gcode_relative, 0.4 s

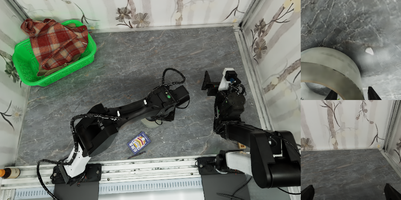R 359 -311 160, 100 -3 -9, -4 -100 -2, 96. L 228 -67 36, 8 -1 -100, -21 -98 -1, 43. Camera -13 -8 865, 36 -1 -93, -6 -100 -1

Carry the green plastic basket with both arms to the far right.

T2 G91 G1 X0.3 Y3.6 Z26.8 A0.0 B0.4 C0.0 S43.8
